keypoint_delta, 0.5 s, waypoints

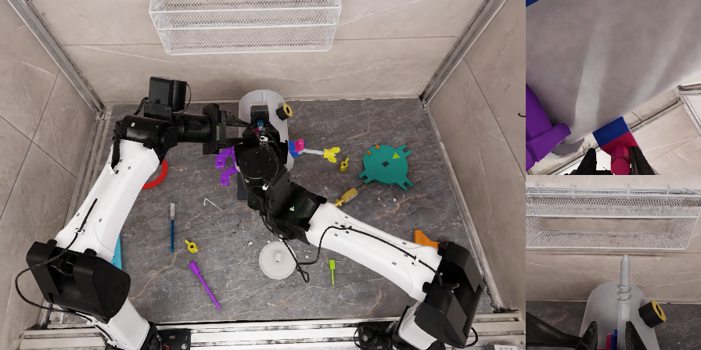R -5 509 384, -4 8 100, 100 -1 4, 23. L -37 547 386, 87 43 24, 0 -48 88, 24. Camera 838, 0 89 45, 100 0 0

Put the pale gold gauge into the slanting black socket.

R539499472492528494501525497 L454465477492508504491509515
